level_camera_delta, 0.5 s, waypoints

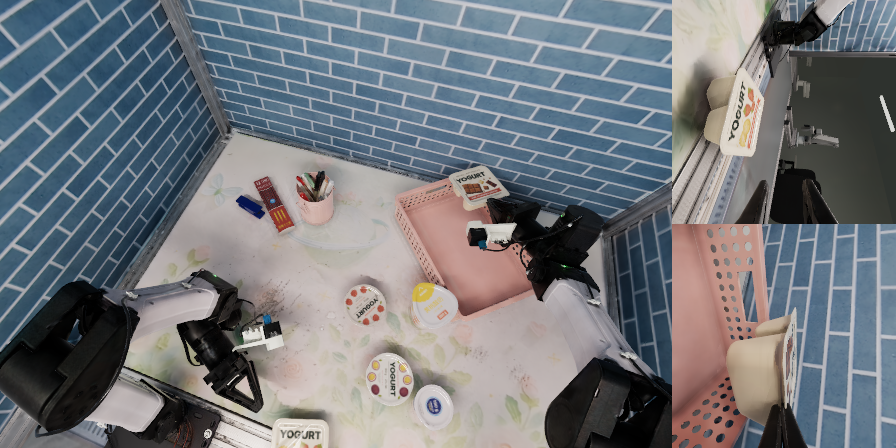R 361 611 381, -33 32 89, -11 -95 30, 2. L -142 632 -18, 67 18 -72, 12 -98 -13, 26. Camera 752, 0 88 47, 100 0 0

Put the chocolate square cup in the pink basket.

R504547501502494499498 L499500501501500500500
